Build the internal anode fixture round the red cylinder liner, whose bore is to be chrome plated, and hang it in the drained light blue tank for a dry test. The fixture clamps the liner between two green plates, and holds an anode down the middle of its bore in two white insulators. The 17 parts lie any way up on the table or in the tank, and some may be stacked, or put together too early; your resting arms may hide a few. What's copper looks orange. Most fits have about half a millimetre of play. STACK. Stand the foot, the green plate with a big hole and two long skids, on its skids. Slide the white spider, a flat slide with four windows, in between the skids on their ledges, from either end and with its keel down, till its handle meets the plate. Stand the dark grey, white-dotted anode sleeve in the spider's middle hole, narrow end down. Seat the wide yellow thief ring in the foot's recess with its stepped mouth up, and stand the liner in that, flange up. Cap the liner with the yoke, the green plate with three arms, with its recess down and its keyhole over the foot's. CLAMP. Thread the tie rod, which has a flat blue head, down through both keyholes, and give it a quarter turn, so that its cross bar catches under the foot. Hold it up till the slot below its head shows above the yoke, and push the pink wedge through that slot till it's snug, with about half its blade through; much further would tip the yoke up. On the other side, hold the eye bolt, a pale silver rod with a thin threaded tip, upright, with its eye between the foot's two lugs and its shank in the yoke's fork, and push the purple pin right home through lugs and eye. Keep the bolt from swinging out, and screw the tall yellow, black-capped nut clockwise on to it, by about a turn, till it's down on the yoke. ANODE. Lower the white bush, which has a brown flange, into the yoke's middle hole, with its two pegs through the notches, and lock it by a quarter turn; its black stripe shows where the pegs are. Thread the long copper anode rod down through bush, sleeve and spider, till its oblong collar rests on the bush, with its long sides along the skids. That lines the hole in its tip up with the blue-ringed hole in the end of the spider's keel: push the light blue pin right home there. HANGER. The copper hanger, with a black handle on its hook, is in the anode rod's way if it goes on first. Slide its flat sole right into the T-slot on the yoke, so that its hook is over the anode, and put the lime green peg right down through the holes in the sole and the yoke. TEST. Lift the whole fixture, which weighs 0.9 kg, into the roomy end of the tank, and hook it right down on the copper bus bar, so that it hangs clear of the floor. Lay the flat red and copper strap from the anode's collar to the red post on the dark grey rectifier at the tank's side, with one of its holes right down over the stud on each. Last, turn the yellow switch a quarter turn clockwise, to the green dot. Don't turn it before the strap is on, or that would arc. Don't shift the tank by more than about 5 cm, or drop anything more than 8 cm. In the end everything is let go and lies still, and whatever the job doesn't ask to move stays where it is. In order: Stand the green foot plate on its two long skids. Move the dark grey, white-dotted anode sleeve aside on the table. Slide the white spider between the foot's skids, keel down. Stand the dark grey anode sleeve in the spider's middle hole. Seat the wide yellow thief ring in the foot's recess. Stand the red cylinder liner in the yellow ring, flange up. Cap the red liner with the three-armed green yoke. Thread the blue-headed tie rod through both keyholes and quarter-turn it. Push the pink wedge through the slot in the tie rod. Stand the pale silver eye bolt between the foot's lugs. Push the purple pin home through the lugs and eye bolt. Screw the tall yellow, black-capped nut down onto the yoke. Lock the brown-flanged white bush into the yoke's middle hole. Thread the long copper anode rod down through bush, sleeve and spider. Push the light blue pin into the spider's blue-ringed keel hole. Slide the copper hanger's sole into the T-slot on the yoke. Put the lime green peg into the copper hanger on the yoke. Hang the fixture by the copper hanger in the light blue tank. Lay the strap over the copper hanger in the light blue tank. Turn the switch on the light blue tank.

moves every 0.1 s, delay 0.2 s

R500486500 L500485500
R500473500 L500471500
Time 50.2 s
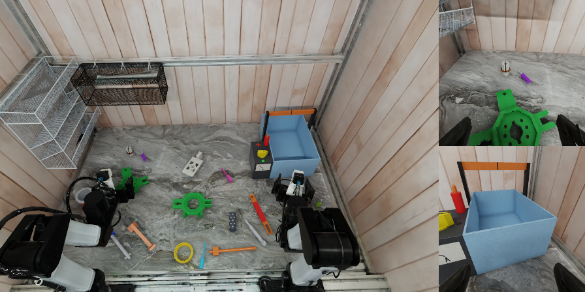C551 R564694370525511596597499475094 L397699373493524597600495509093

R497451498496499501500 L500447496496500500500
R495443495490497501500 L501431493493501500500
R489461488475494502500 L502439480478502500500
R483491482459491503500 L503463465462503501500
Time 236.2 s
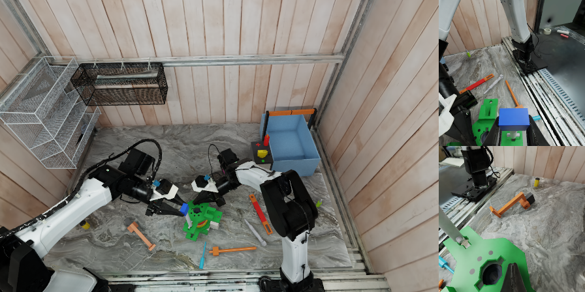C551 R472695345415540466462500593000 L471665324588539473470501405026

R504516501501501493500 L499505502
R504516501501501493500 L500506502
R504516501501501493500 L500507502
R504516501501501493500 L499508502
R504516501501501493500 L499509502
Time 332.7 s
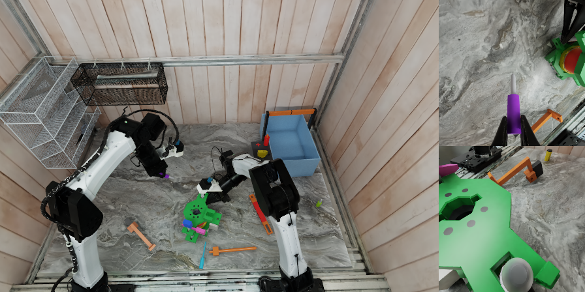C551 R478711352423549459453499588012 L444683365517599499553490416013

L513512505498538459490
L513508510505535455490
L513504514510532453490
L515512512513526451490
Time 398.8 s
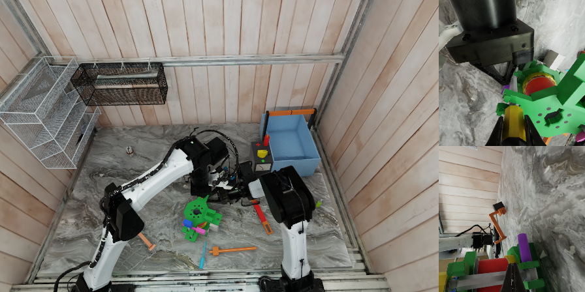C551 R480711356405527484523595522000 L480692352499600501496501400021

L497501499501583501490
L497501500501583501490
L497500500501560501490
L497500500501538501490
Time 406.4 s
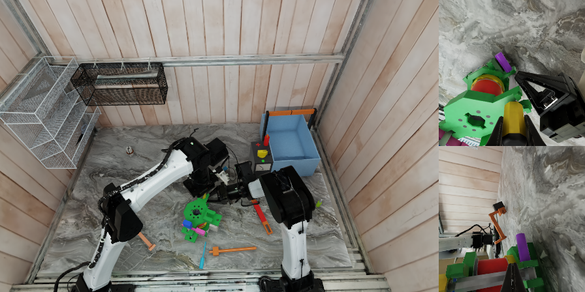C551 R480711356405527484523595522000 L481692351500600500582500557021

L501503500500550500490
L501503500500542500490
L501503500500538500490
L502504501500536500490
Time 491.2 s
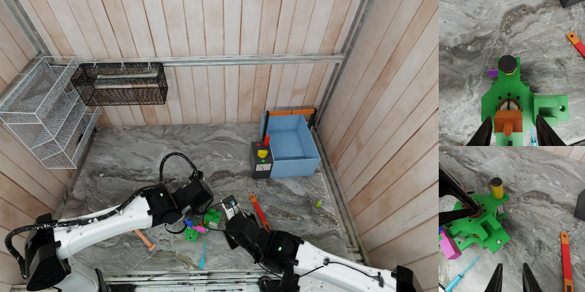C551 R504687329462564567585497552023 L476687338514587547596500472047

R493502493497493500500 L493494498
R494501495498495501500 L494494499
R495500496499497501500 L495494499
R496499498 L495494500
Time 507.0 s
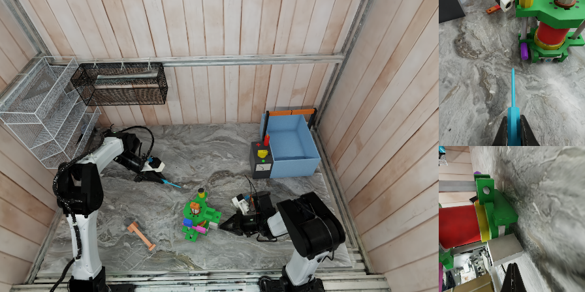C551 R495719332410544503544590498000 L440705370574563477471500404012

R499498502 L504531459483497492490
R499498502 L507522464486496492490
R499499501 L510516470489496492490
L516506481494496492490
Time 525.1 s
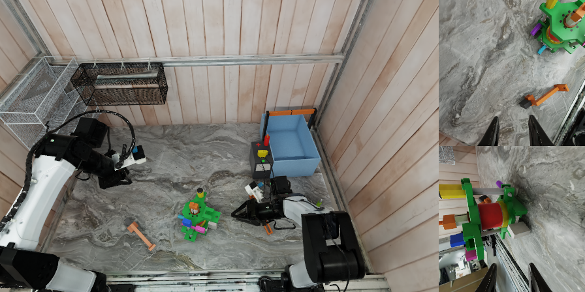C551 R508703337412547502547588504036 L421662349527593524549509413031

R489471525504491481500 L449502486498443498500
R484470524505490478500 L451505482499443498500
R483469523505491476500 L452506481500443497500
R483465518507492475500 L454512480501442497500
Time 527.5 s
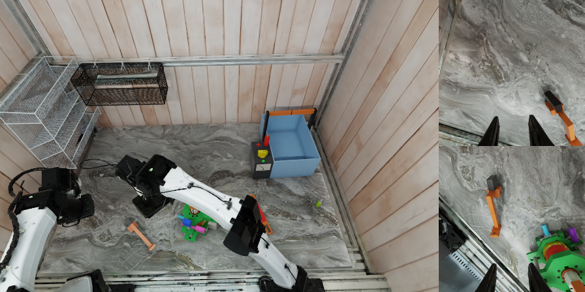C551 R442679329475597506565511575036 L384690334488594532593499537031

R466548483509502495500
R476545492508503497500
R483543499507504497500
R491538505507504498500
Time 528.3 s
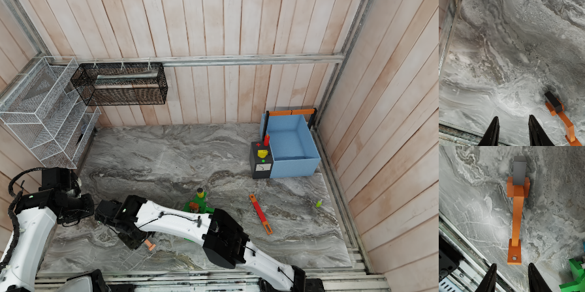C551 R430703317484598510561502579036 L384690334488594532593499537031

R495521508506504502500
R496513508506504502500
R493499508506503504500
R494495509506503503500
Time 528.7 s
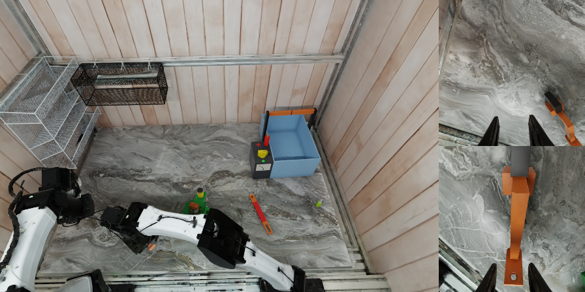C551 R430713317485598510561501579036 L384690334488594532593499537031

R497494507505503502500
R498494506505503501500
R498494506505503501500
R499494506505503501500
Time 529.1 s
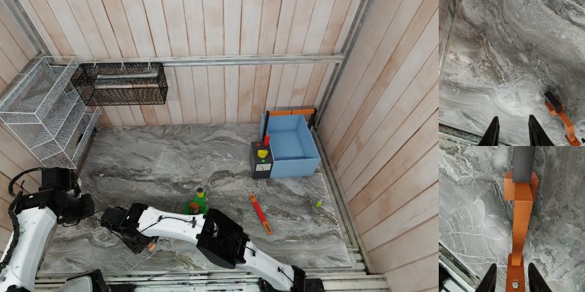C551 R429713318483598511562502579036 L384690334488594532593499537031

R499494505503502501500
R499495503
R500495501
R499495500
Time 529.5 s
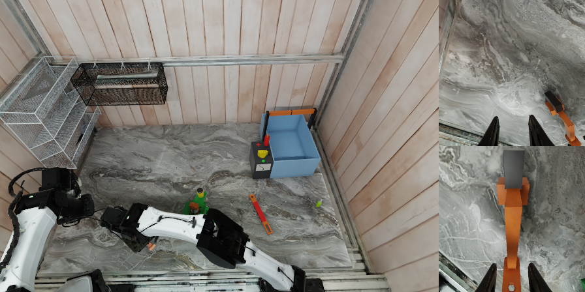C551 R429713320483597515563499577036 L384690334488594531593499537031

R499496499
R499496499
R499497499
hold
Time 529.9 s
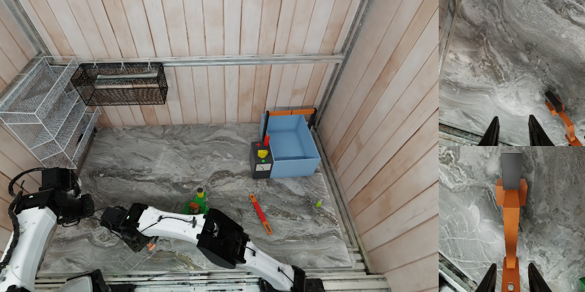C551 R429713320483597516564499577036 L384690334488594531593499537031

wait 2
R499507499
R499514498
R499520499
R501526498
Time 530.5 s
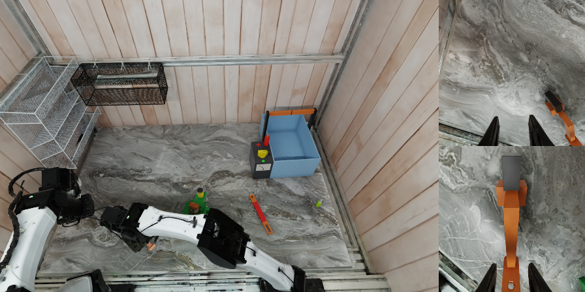C551 R429712320482597516564499577036 L384690334488594531593499537031

R500525499
R499523499
R499517499
R500515499
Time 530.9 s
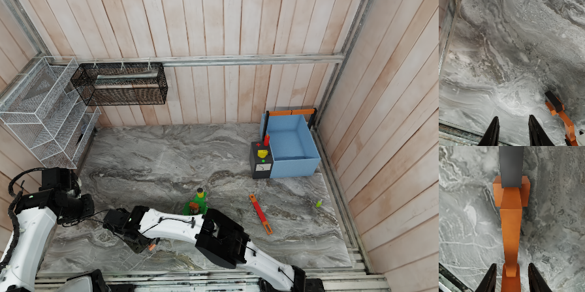C551 R429717320482597516564499577036 L384690334488594531593499537031

R502514498
R502514498
R503514498
R503515498
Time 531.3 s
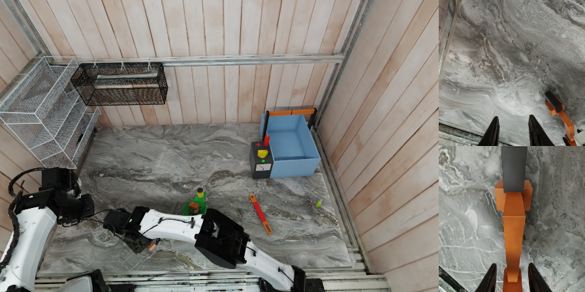C551 R428717320480597516564500577036 L384690334488594531593499537031

R503514498
R503512498
R502510498
R502509498
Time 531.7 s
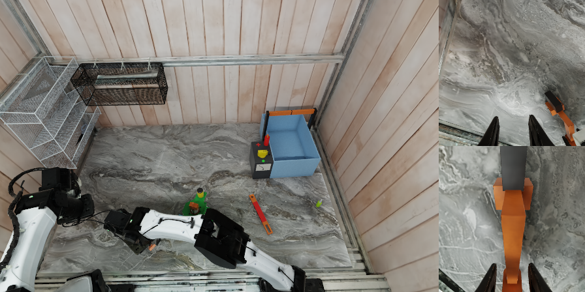C551 R428718320480597516564500577036 L384690334488594531593499537031

R501508498
R501508498
R501506498
R501503499
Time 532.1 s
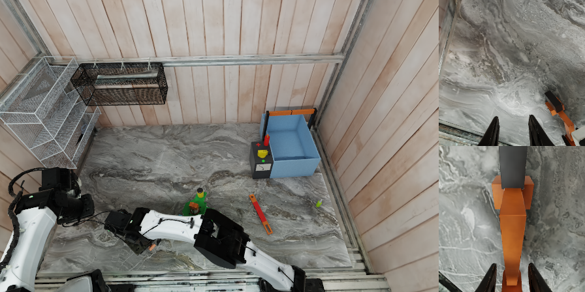C551 R428719320481597516564500577036 L384690334488594531593499537031

hold
hold
hold
R500499500501500500464
R500499500501500500464
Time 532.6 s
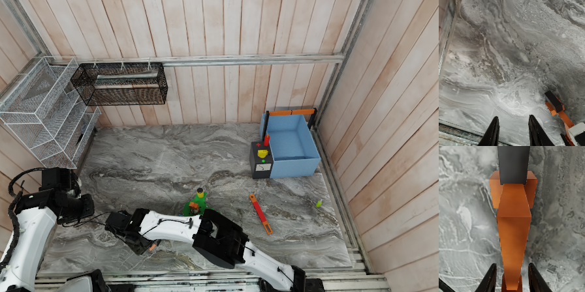C551 R429721320482597515564500577036 L384690334488594531593499537031

R500499500501500500486
R500499500501501500490
R500499500501500500490
R500499500500500500490
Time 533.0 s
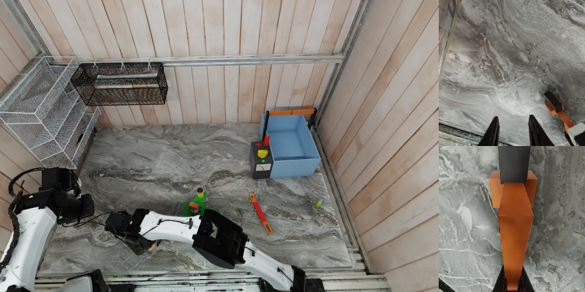C551 R429721319482597516564499577012 L384690334488594531593499537032

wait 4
R500494500
R500489500
R500484500 L500500500
R500479500
R498474500
R496471501 L501501500
R497463500501500503490
R498457499501501503490
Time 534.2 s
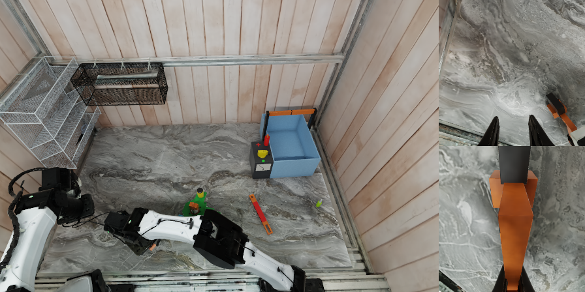C551 R430718319484598515563498577012 L384690334488594531593499537032

R502443499501501504490
R506430500500501505490
R515422509499501508490
R523416517497501512490
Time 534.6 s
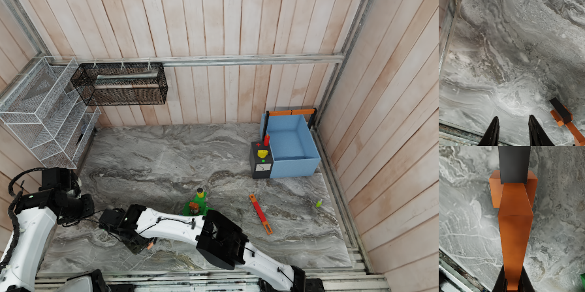C551 R430711318485598515563498577012 L384690334488594531593499537032

R531417527496500517490
R537424537495499520490
R541437539496498522490 L514502496503502500500
R536444537498496525490 L528503492507505500500
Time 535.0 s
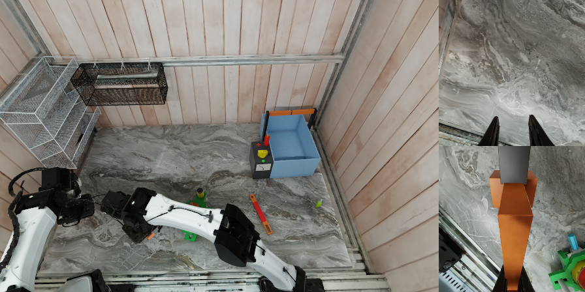C551 R436692322477597511564507576012 L384690334488594531593499537032

R532449529501493527490 L546505486511508500500
R528448525504492529490 L554506483513508500500
R526449520507491529490 L556506484514507499500
R525450517509491529490 L554507485514505499500
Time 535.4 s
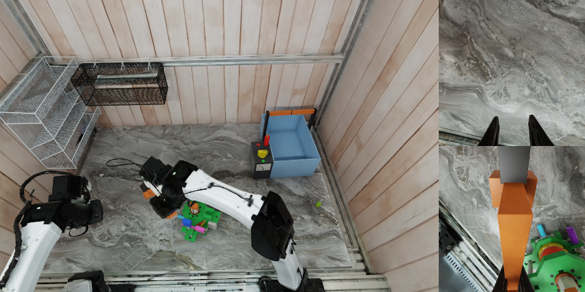C551 R453682334463593506565521574012 L395691331492591540596497527032

R524453514511491528490 L552507487515502499500
R525456511513491527490 L551506488516500499500
R526458508515492527490 L549506490517497499500
R527459506517492527490 L547504492519496499500
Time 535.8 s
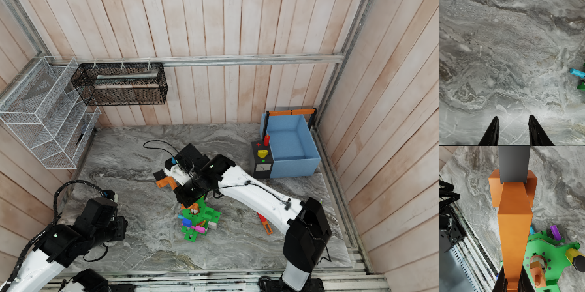C551 R466674338446584507558531576012 L418693324503585553600493505032

R529460503520491527490 L548503494520496499500
R530460501523491527490 L549502495521496498500
R536464495528490528490 L548501496522497497500
R540467489533489528490 L549498496522499495500
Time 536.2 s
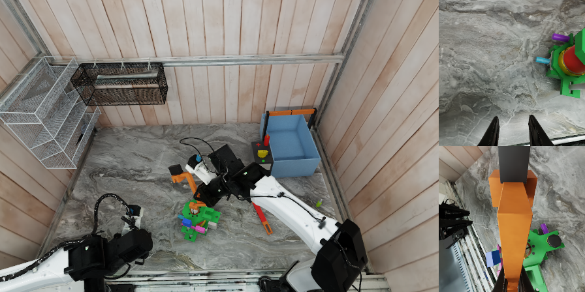C551 R479671339431571513550534579012 L438696317510577563599494492032

R538476485537489526490 L551494497521501494500
R531481483540488524490 L553490497520502493500
R518487487537488519490 L554489496520504493500
R509491491533489515490 L552491494519505494500
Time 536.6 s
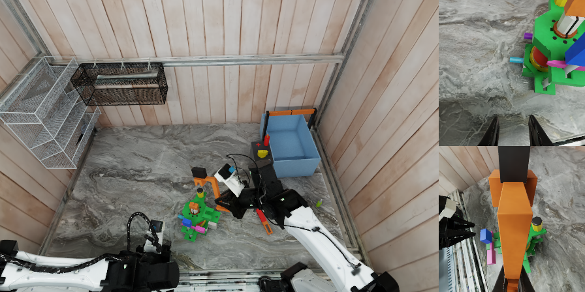C551 R496672335418552524543526587012 L454700312512567573599498485032

R501490497528490512490 L549492494518505496500
R499490500523492510490 L548492494518505497500
R497488502520494508490 L543491495516505497500
R497487503517495507490 L537492495515505499500
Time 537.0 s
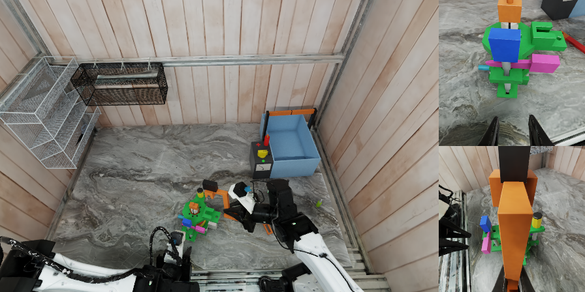C551 R500678331412538528535513593012 L470700309521556581597497477032

R497487503515496506490 L523491499512503500500
R497487503513497505490 L512492502510501501500
R497489503512497505490 L503493504507500501500
R497490503511497504490 L500494504506499502500
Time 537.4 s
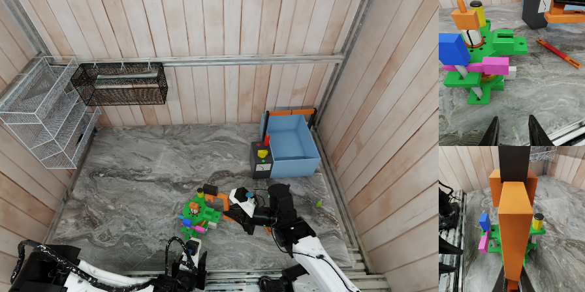C551 R500680331410533529533507594012 L482700306527548584596496471032

R496492503510497504490 L499496504506499503500
R496491503509498504490 L498496504506499503500
R496492502509498504490 L498497503505499503500
R496492502508498503490 L499498502503500502500
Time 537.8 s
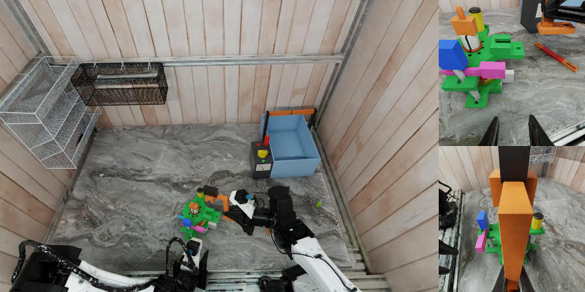C551 R500682332410531529533505594012 L482699307527545585596496471032

R496492503508498503490
R496493503507499503490
R496494503507499503490
R496494503507499503490
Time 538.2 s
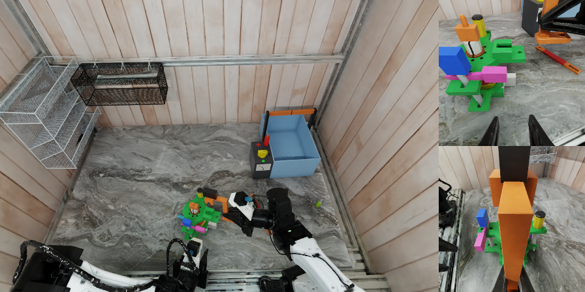C551 R499684331409531529532504595012 L482698307526542587596499471032

R496493505507500503490
R496492505507500503490
R495492505507500503490
R496492505507500503490
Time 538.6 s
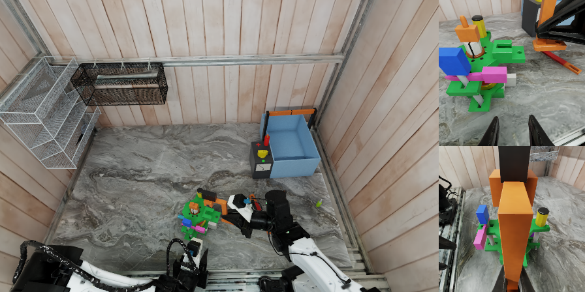C551 R498687331409531528531504595012 L482698308526542587596499471032

R496492505507500504490
R496492505507500504490
R495491505507500504490
R494490505507500503490
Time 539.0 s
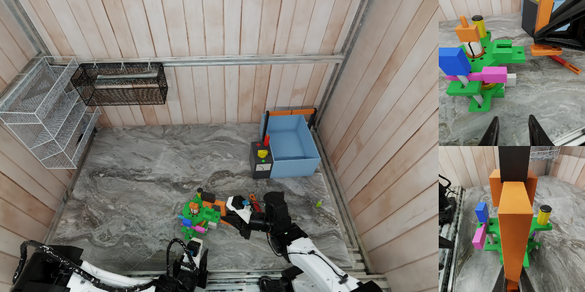C551 R497689331409531528531504595012 L482698308526542587596499471032

R493488506507500503490
R493488507507501503490
R492487508507501504490
R492487508507501504490
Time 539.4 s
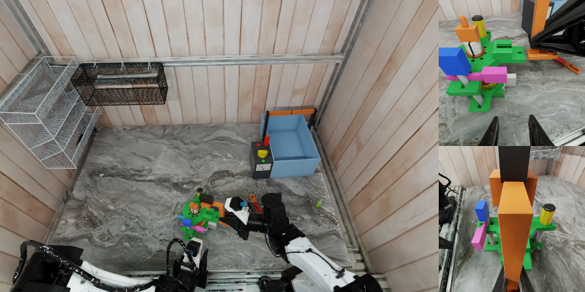C551 R496690330409531528530504595012 L482698308526542587596499471032

R494486508507501504490
R496484508507501504490
R497483507508501504490
R497483507508501504490
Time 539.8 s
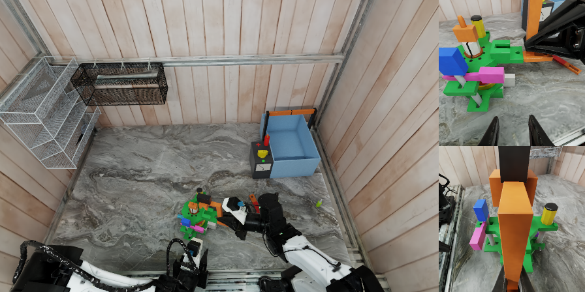C551 R494691331409531528530504595012 L482698307526542587596499471032

R497484507508500504490
R498483507508500504490
R498484506507500504490
R498485505507500503490
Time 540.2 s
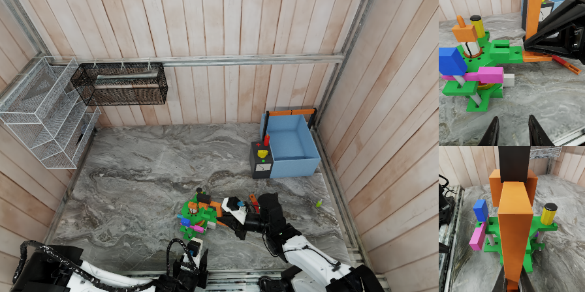C551 R494691331409531528531504595012 L482698307526542587596499471032

R499487504506500503490
R499490503504500502490
R500495501
hold
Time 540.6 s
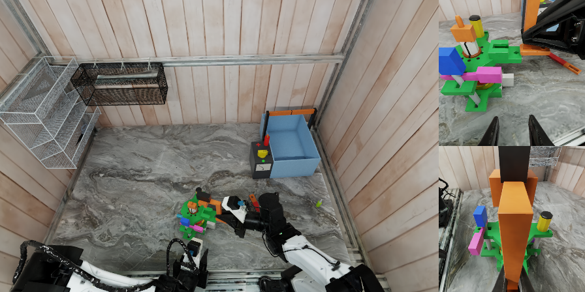C551 R494688332408526530531499595012 L482698307526542587596499471032

hold
hold
hold
R500502499
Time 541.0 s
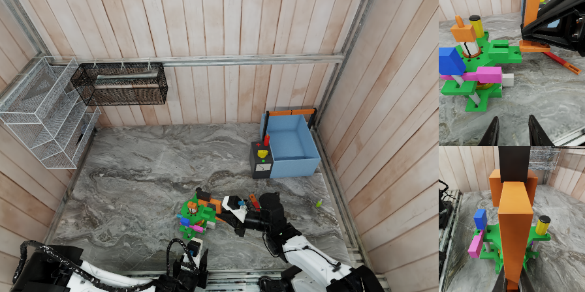C551 R493687333408525530531498595012 L482698307526542587596499471032

R500503499
R500502499
hold
hold
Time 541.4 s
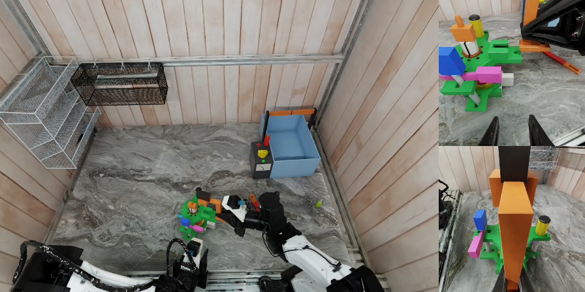C551 R493687333408525530531498595012 L482698307526543587596499471032

hold
hold
hold
R498500501
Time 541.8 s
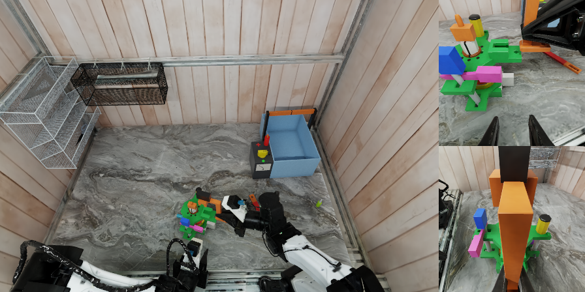C551 R493687332408526530531499595012 L482698307526543587596499471032

R496501502
R495502503
R494502504
R494501505
R494500506
R494500507
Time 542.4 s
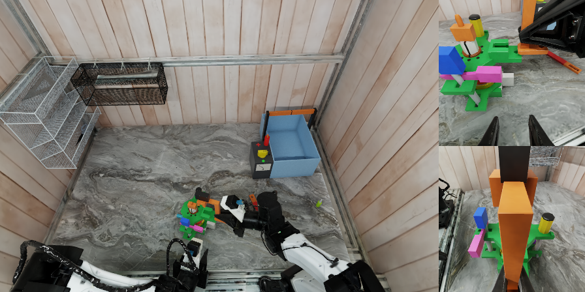C551 R492689332408527528529501596012 L482698307526543587596499471032

R493500507502502501490
R495499507502502501490
R497498506503502501490
R499497506503502501490
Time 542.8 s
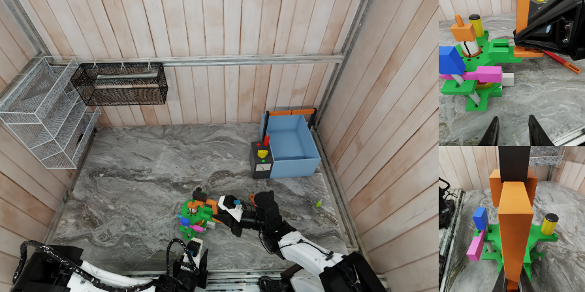C551 R490690333408527527528501596012 L482698307526543587596499471032

R500498505503502501490
R500499504
R500499504
R500501503
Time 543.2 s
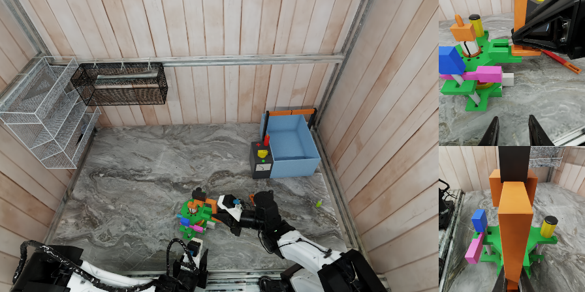C551 R490689333407526528529500596012 L482698307526543587596499471032

R500502502
R500502501
R501502499
R501502498
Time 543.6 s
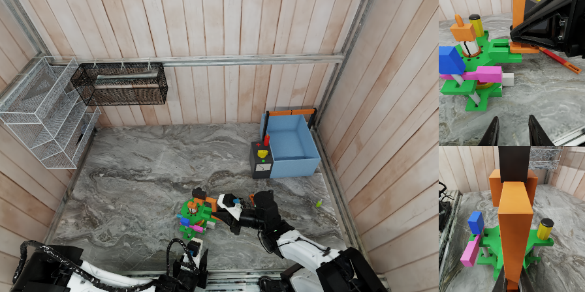C551 R490688334408525529530499595012 L482698307526543587596499471032

R501502498
R500502498
R500502498
R501502498
R501502499
R501502499
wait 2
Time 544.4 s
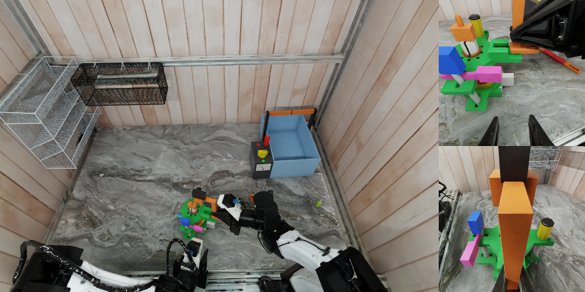C551 R490689334408525530530499595012 L482698307526543587596499471032

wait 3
R500501499
R499501499499500500490
hold
R499501500
R498501501
R498501501
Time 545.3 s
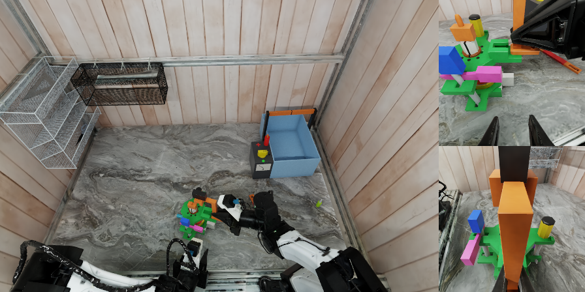C551 R490689334408525529530499595012 L482698307526543587596499471032

R497501501
R497501502
R496501502
R496500503
